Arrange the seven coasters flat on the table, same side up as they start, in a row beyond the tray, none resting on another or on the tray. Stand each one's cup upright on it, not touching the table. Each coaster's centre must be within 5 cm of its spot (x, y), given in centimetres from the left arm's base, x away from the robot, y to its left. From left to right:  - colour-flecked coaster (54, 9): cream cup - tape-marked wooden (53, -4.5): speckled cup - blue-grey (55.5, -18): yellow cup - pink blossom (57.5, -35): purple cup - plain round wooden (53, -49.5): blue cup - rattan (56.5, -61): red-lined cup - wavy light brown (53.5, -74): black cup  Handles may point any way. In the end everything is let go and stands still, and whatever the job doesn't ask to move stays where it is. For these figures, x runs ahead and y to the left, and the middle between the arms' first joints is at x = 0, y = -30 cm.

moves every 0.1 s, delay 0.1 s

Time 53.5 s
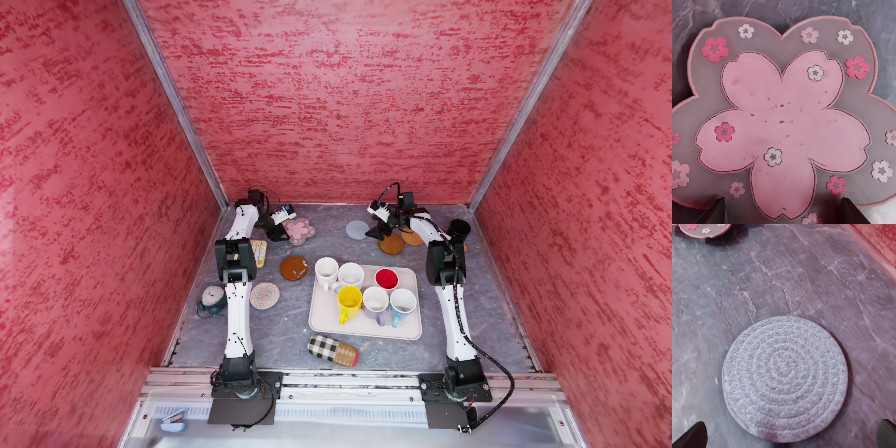C550 R532721434425560527536503593095 L447725427548585520548493413066

L499477505507501497500
L500478505506501497500
L500479505506501498500
L502480505506501499500
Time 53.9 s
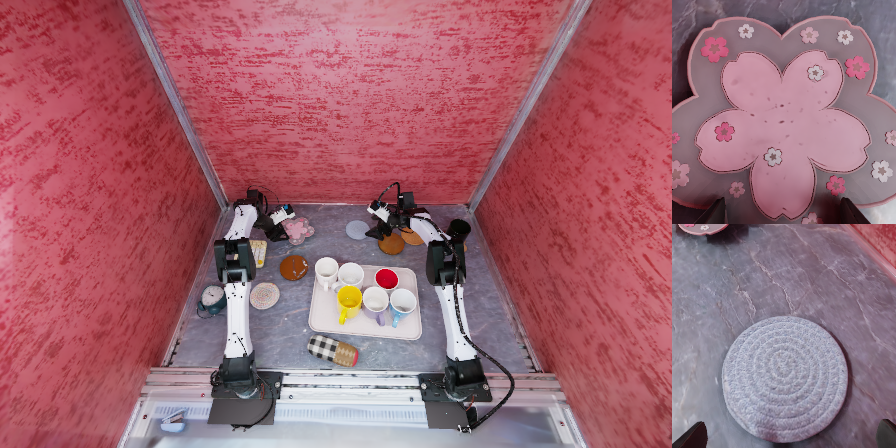C550 R532721434425560527536503593095 L446725427550584520548493412066

L502481504505501499500
L501483504505501500500
L501488503503500500500
L500495502
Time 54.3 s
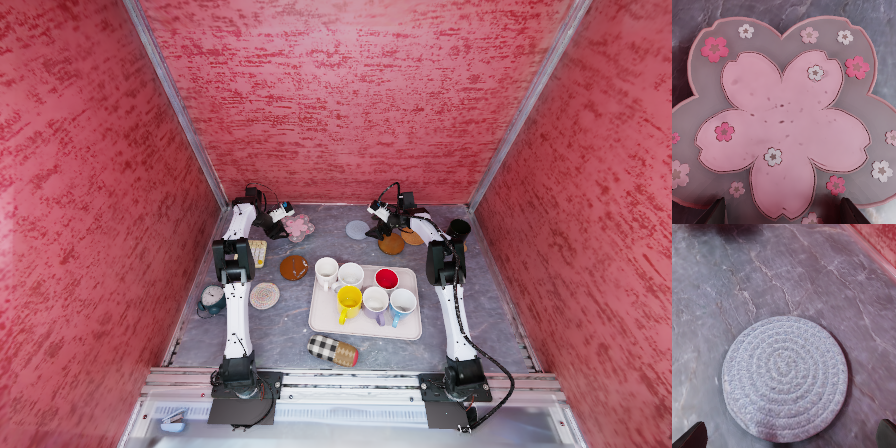C550 R532721434425560527536503593095 L446721428551583523547496412066

hold
L500503500
L500503500
L500503500
L500503500
L500503500
L500503500
L500503500
L500502500
L500502500
L500503500
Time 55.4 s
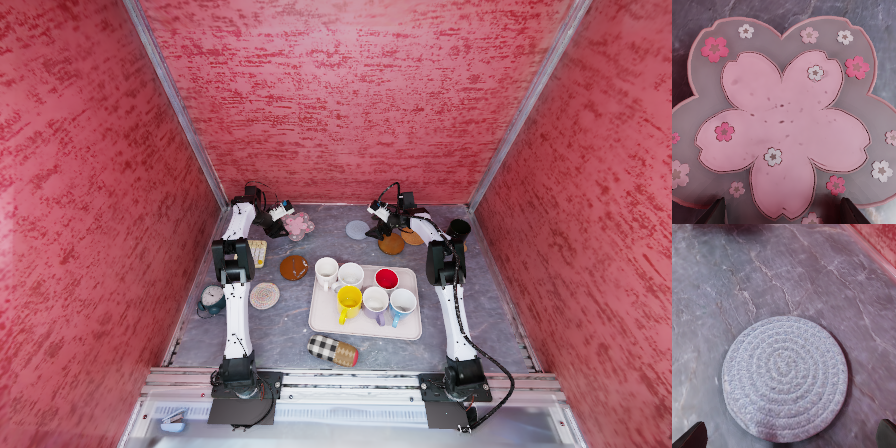C550 R532721434425560527536503593095 L446719428551582524547497412066

L500504499
L500504499
R499507500 L500504499
R498514499 L500504499
R498524499 L500504499
R499533498 L500503499
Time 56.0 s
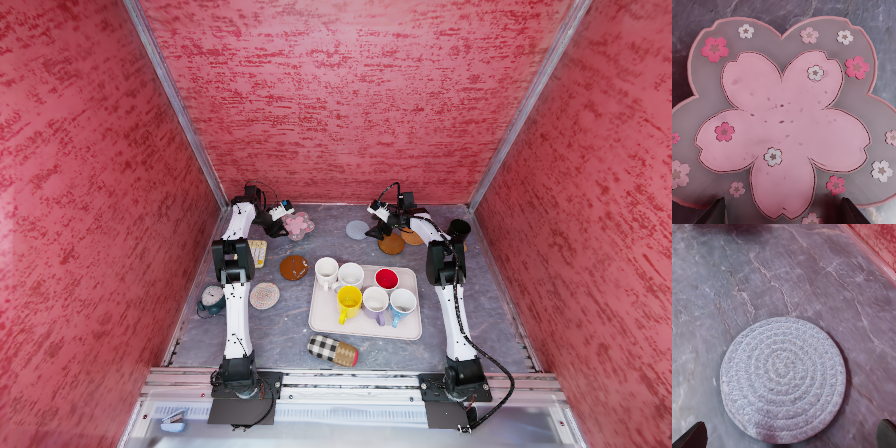C550 R532722434425560528536502593095 L446719428551582524547497412066

R499534497 L499503499
R500531495 L499503499
R500521496 L500503499
R499513498 L500503499
